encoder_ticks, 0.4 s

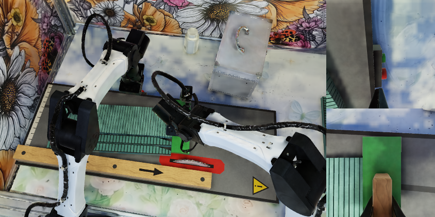R joints 52 112 82 -41 19 51, 314 2 86, 46 3 -89, -4 -100 -6, 20. L joints -18 128 110 -64 -1 -101, 446 162 82, 15 -2 -99, 98 -12 15, 0. Camera -37 37 896, 45 3 -89, 3 -100 -2
2639,3322,2979,1580,2266,2633,20,1847,3507,3304,1320,2033,899,0

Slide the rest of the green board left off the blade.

2666,3355,3043,1613,2233,2658,0,1847,3507,3304,1320,2033,899,0
